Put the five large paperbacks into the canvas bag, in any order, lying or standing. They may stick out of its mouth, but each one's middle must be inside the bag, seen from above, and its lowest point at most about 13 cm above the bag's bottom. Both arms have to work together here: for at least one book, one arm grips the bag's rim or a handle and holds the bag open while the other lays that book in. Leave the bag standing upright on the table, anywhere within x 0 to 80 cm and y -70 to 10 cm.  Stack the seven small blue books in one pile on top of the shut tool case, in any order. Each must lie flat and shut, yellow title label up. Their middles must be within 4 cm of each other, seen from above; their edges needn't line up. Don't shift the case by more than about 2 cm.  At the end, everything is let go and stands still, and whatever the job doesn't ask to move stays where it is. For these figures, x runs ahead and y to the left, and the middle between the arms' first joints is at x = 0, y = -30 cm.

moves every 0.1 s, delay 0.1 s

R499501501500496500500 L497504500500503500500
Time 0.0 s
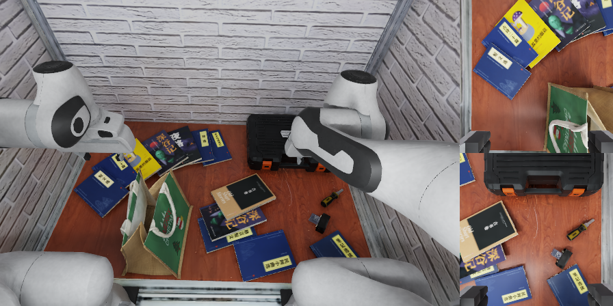C551 R568649361500600500600500501079e569564245 L417649359499600498600501501079e417563245

R498501502500492501500 L495507500500506500500
R485509513501483501500 L483523499501510500500
R472516524502476502500 L472538499501513500500
R453528540501470503500 L457559497500516500500
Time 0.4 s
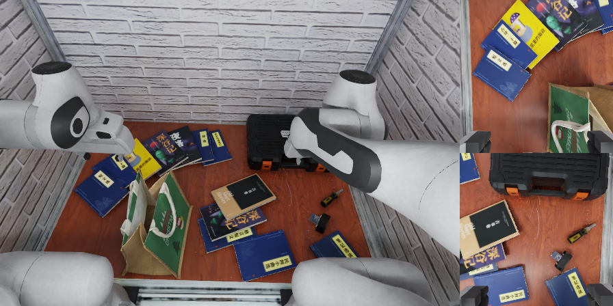C551 R567649362500600502599500510078e570563247 L416650359499600499600501495078e417563245

R440539552500466504500 L448574497499519500500
R432546561498465504500 L443583497499521500500
R429550566498464504500 L442587498498522500500
R429552569497463503500 L441588498498523500500
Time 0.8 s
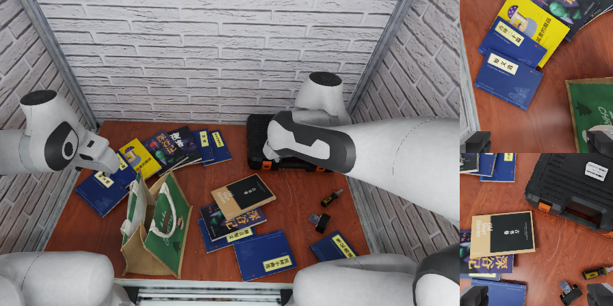C551 R553655371497600506592501539078e572559259 L403665358500600503598501480078e415561251

R428552569498463503500 L441588499497524501500
R428551569498463503500 L441588499497524502500
R427549568499462504500 L441588499497524502500
R427548568500462504500 L451582501497520502500
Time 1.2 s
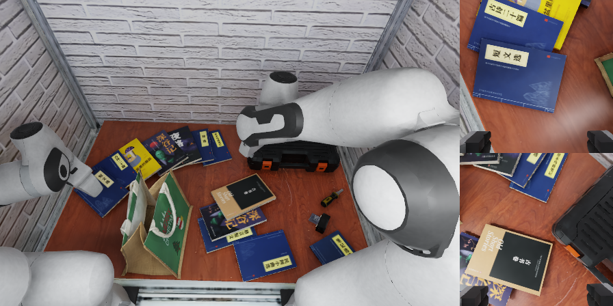C551 R530670391492600503567503574078e564559292 L385691357503600505589500455078e410558279

R427548568500461504500 L458578504497517503500e493534622
R426548567501461504500 L472570505496512504500e490537603
R426549567501461505500 L484563505496508503500
R426549567501461505500 L492550504496504501500
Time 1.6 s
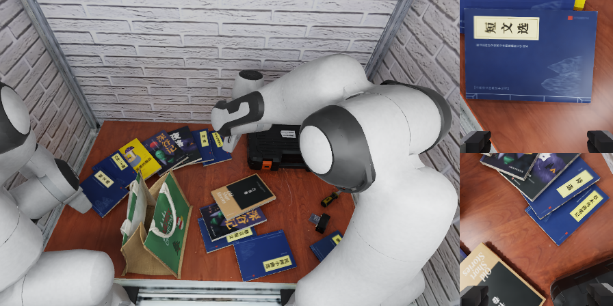C551 R509682409489599501533503594078e555569315 L374709356502600504581501442078e407563306

R427549567501460504500 L495537504
R429549567500459503500 L496526503
R429549568501459502500 L497519503
R437550562501464502500 L498513502
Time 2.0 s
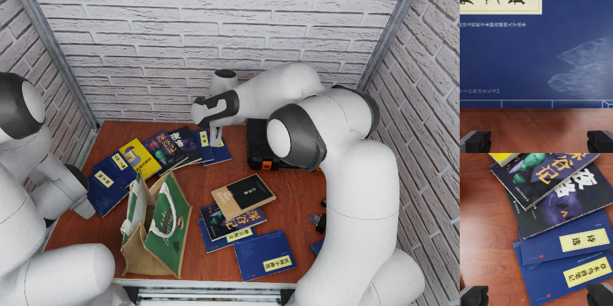C551 R488693425485599497492502600078e546587335 L373719357501600501580500440078e403570318

R444551556501469502500 L498510501
R463552539501480501500 L499509500
R478550526500488501500 L499508500
R490541515500494500500 L499508500
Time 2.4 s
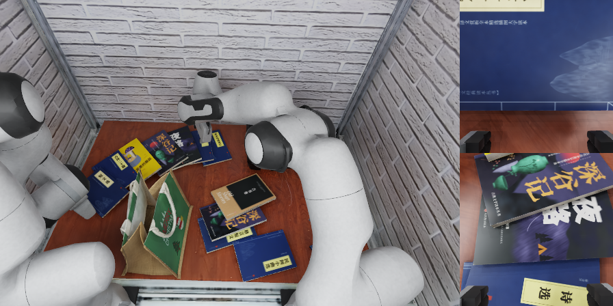C551 R473707438484598493464500593078e539610347 L373720357502600502580500440078e402571320

R496530509500497500500 L499508500
R498519506 L498506501
R498513504 L499504501
R498508503
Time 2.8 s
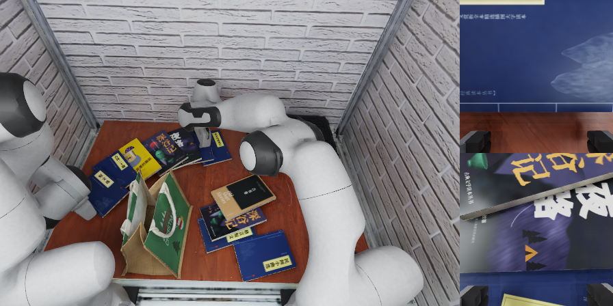C551 R472716441483598493463501593078e537620349 L372722357501600501580500440078e401572321

R498506502
R498506502 L500498500
R498506501 L500498499
R498506501 L500498499
R498506501 L500498499
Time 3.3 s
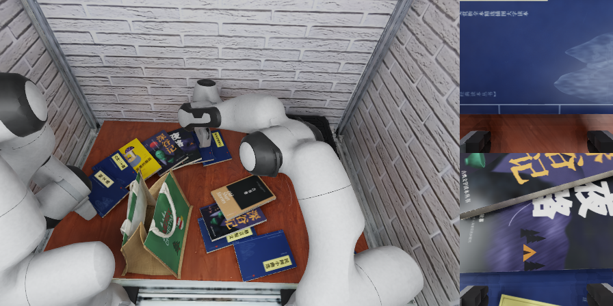C551 R472716441483598493463500593078e537621349 L372723357501600501580500440078e401572322

R498505501 L501498499
R498504501 L501498500
R499502501 L501498500
L501498499
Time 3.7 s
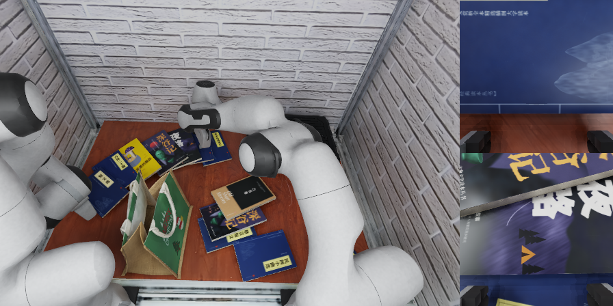C551 R471718441484598493461500592078e537622350 L372723357501600501580500440078e401572322

L501498499
L501498499
L501498499
L501498499
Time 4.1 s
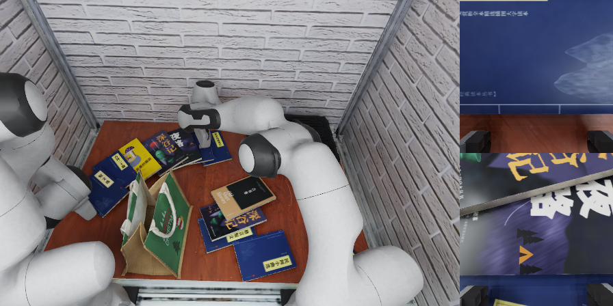C551 R471718441484598493461500592078e537623350 L372723357501600501580500440078e401572322

L501498499
L500498499
L500498499
L500498499
L500498499
L501498499
L501498499
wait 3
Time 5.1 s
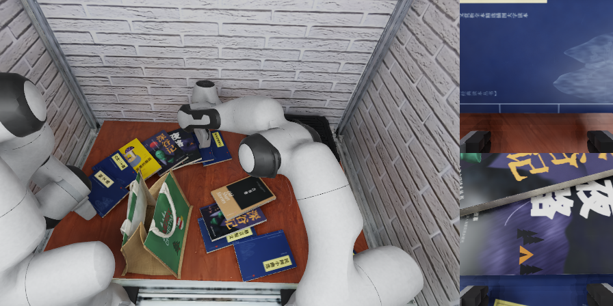C551 R471718441484598493461500592078e537623350 L372722357501600502580500440078e401572322

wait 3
R500501500 L501502501
R499502500 L501503502
R499503500 L502504503
R498504501 L502505503
R499505501 L501506503
R499506502 L500507502
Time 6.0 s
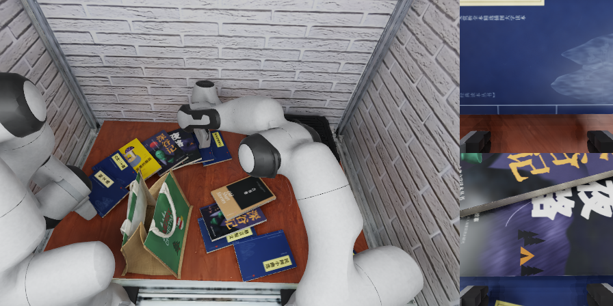C551 R471718441484598493461500592078e537623350 L373722357501600502580500439078e401572321

R499507502 L499508502
R499508502 L499510502
R499509502 L498511502
R499509503 L498512501
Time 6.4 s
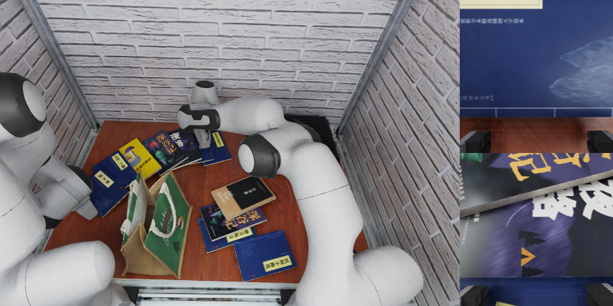C551 R471718441484598492461501592078e537623350 L373722358502600502580500440078e401572321

R499509503 L497513501
R499509504 L497514501
R498509504 L497515501
R498509505 L497516501
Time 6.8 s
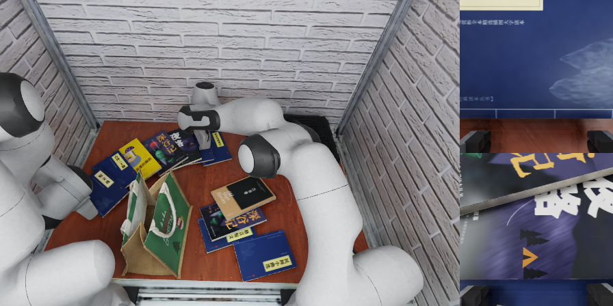C551 R471719440484598492461501592078e537623350 L374722358502600502580500440078e401572321

R498509505 L497517501
R498509506 L497517501
R498509506 L496517502
R498510506 L496517502
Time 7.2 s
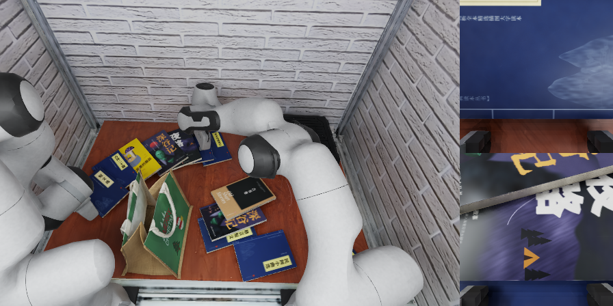C551 R471720440485598492461502592078e537624350 L374723357502600502580500440078e400572322

R498510506 L496516503
R498510506 L496515504
R498510506 L496514504
R498510506 L496514505
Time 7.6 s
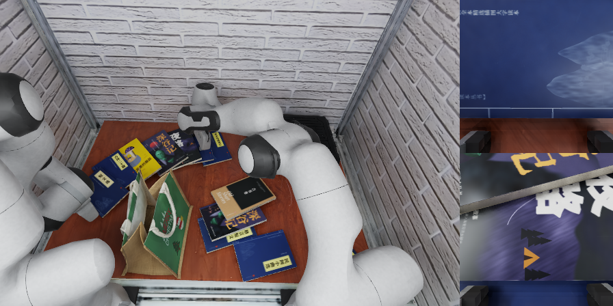C551 R471720440485598492461502592078e537624350 L374724357502600502580500440078e399573322

R500500500500500500500 L500500500
L500500500
L501498499
L501497499
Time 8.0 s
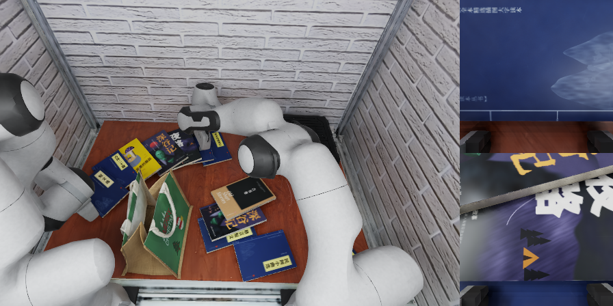C551 R471720440484598492461502592078e537624350 L373725357501600502580500440078e399574323

L501496498
L501495498
L501495498
L501495499
L500495500
L501497500
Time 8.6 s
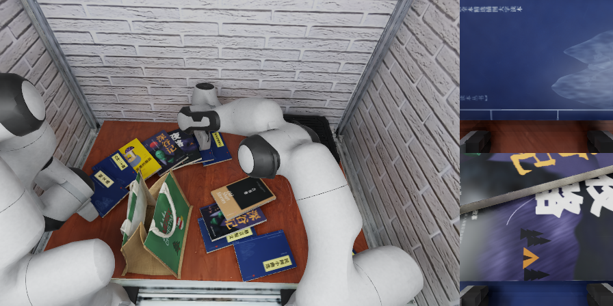C551 R471720440484598492461502592078e537624350 L373725357501600502580500440078e399574323

L501498501
L502499500
L502500500
L502501500
L502502500
L502503500
L502505500
L502506500
L502506500
L500500500500500500500
hold
L500499500
L500498499
L500497499
L501496499
L501495498
L501494498
L501494498
L501493497
L501493497
L502493499e506494494
L502493501e508494495
L502493503500499499500e509494495
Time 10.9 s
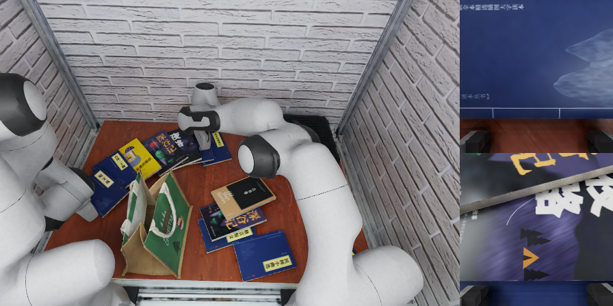C551 R471720440485598492461502592078e537624350 L373724357500600502580501440078e399574324

L502493503e508494495
L503493502
L503494500
L503494499
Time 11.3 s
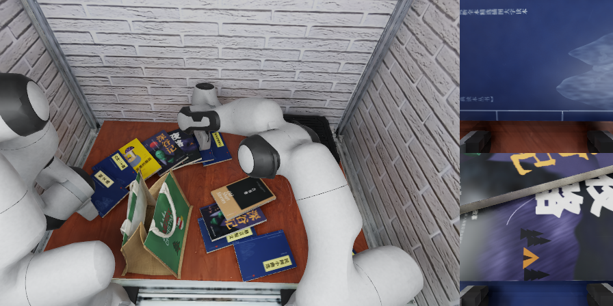C551 R471720440485598492461502592078e537624350 L372724358500600502580502440078e400574324

L503494499
L503494499
L503494500
L502494501
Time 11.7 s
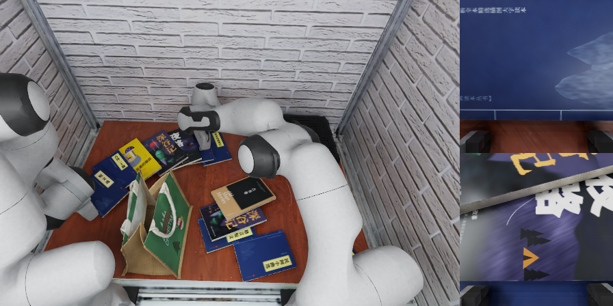C551 R471720440485598492461502592078e537624350 L373724358501600501580500440078e401574324

L502495501
L501496499
L501498498
L501500497
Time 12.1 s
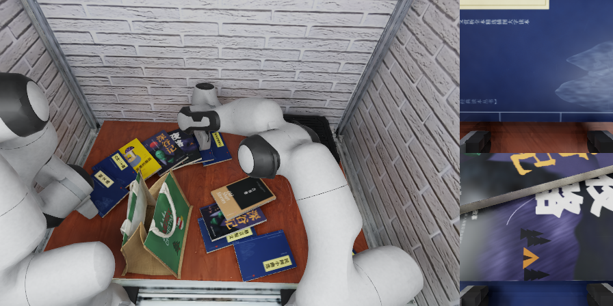C551 R471720440485598492461502592078e537624350 L373723359501600502580500440078e401573323

L501501496
L501501497
L501501498
hold
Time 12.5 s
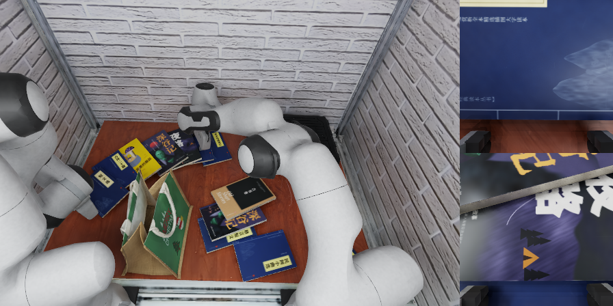C551 R471720440485598492461502592078e537624350 L373723358502600502580500440078e401573323

hold
L500502501
L500504501
L500504501
L500504501
L500504501
L500504500
L499504500
L498504500
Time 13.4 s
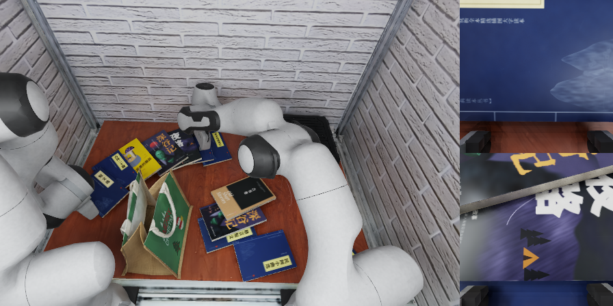C551 R471720440485598492461502592078e537624350 L374723358502600502580500440078e401573323

L497504499
L497504499
L498504500
L499503500
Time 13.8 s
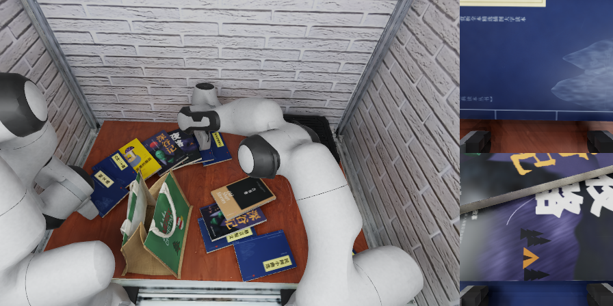C551 R471720440485598492461502592078e537624350 L373723358501600502581500441078e401573322

L499502501
L499501502
L499501503
L499500503
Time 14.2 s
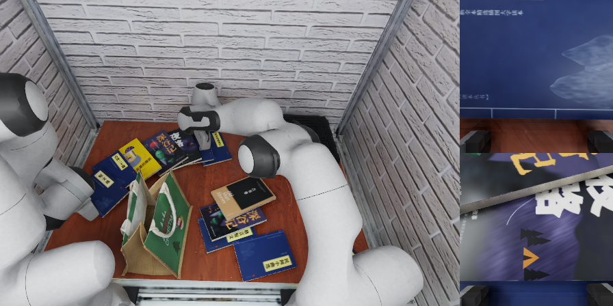C551 R471720440485598492461502592078e537624350 L373724357501600502580500441078e401573323

L499500503
L500500502
hold
hold
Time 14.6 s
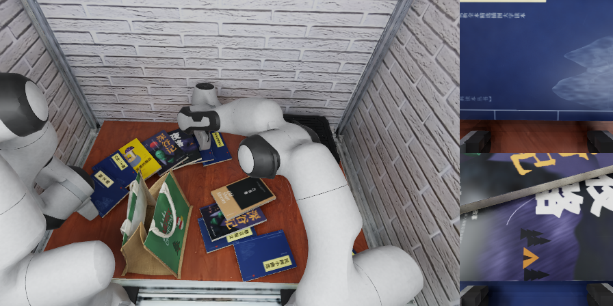C551 R471720440485598492461502592078e537624350 L373723358501600502580500440078e401573323

L502501502
L503500504
L505500508499501500500
L506500511
L506500514499502500500
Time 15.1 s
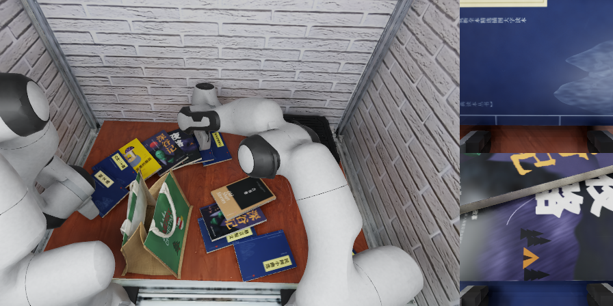C551 R471720440485598492461502592078e537624350 L374724359501600502580501439078e401574324

L505500515499502500500
L505501516498502499500
L504501516498502499500
L504501517498503499500
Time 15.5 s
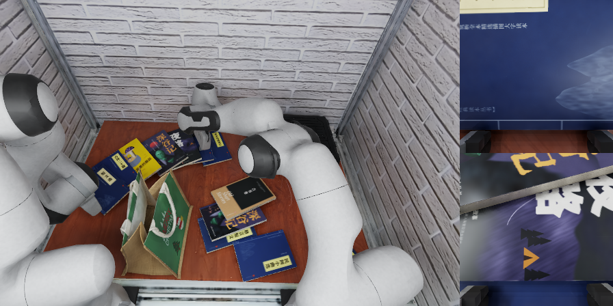C551 R471720440485598492461502592078e537624350 L375723363500600503578502437078e404574325

L504501517498503499500
L504501517498503499500
L504500517498503499500
L504500517498502499500
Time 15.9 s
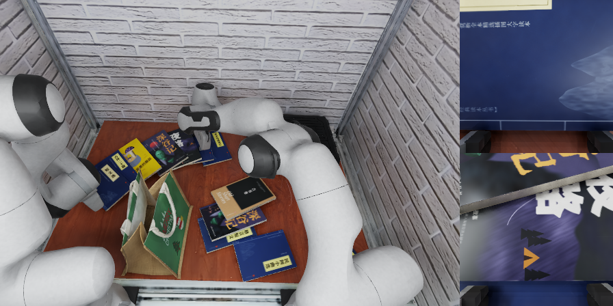C551 R471720440485598492461502592078e537624350 L376724368500600503575502434078e406575327

L504500517498502499500
L504500517498503500500
L504500517497503500500
L505501517497503500500
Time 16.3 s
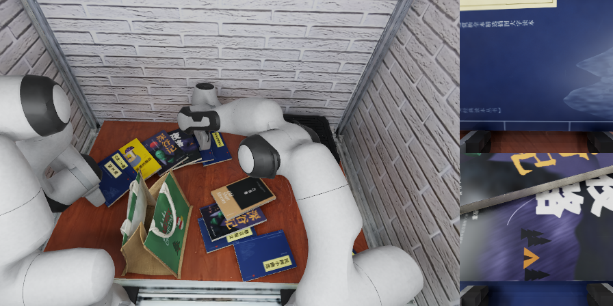C551 R471720440485598492461502592078e537624350 L376724373500600503572502431078e407576329

L505501517497503499500
L504501513
L503500512
L503500510498501500500
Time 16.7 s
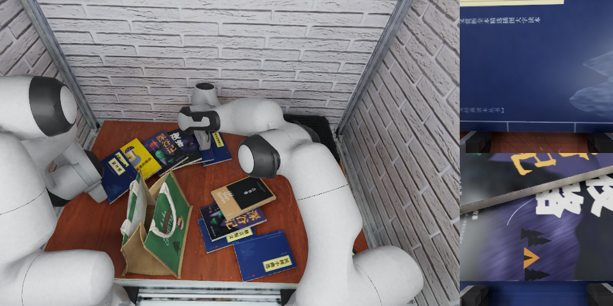C551 R471720440485598492461502592078e537624350 L377724378500600502570502429078e409577330

L503500510
L503499508498501500500
L503499508
L503499508497501500500
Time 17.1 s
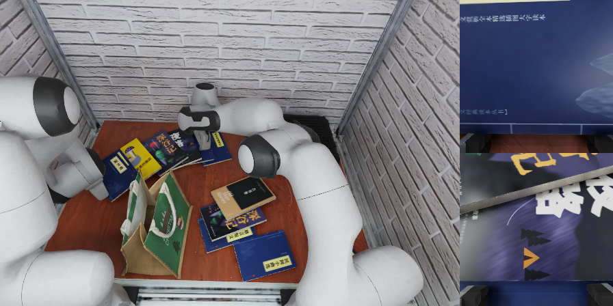C551 R471720440485598492461502592078e537624350 L378724380500600503569502428078e409578331

L502499507497501500500
L502499505
L502499503
L502499501
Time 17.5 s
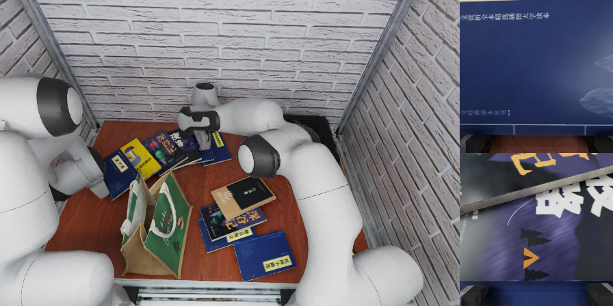C551 R471720440485598492461502592078e537624350 L378724382499600502567502426078e410578332

hold
hold
hold
L500498499e500498498
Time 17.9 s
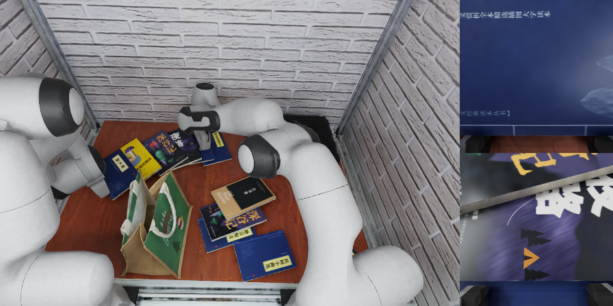C551 R471720440485598492461502592078e537624350 L378724382500600500568501426078e410579332

L499496498e500497496
L499495497e501496495
L499495497e501496495
L499495498
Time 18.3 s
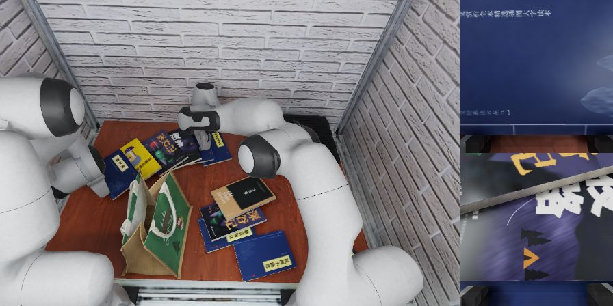C551 R471720440485598492461502592078e537624350 L378724382499600500568500427078e411578332

L500495498
L500495498
L500495498
L500495498
L501495498
L501496498
L502496498
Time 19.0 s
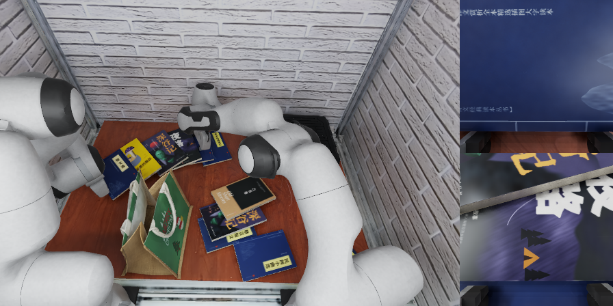C551 R471720440485598492461502592078e537624350 L378723382499600500568500427078e411578332

L501498497
L501499496
L501500497
L500500498
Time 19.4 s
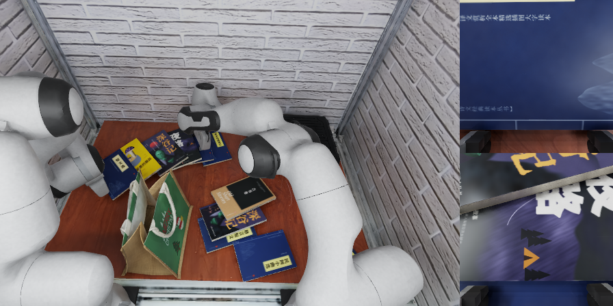C551 R471720440485598492461502592078e537624350 L378723382500600500568500427078e411578331

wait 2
L499502501
L499504501
L499504501
L499504501
L499504501
L499504501
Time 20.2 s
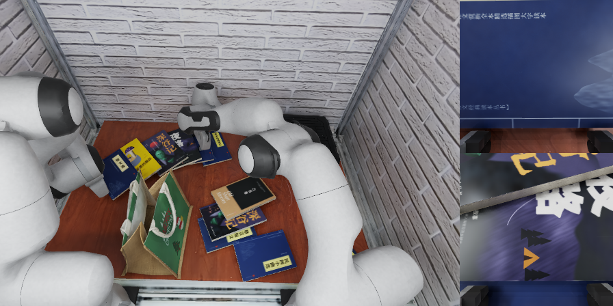C551 R471720440485598492461502592078e537624350 L378723382500600500568500426078e411577331

L499504501
L500504501
L500504501
L500504501
L499504501
L499504501
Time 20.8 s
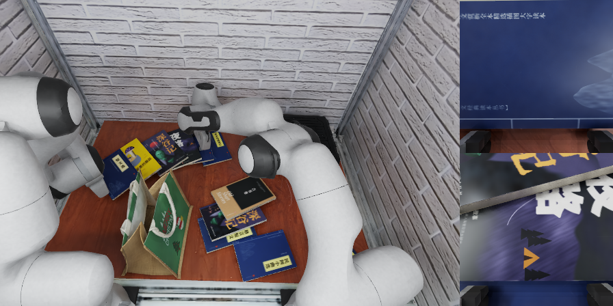C551 R471720440485598492461502592078e537624350 L378723381500600500568500427078e411577331

L499504501
L499503501
L499502501
hold
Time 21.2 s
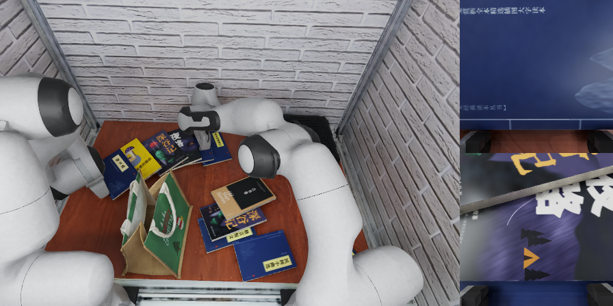C551 R471720440485598492461502592078e537624350 L378724381500600500568500427078e410578331

L500499502
L500499502
L500499502
L500499502
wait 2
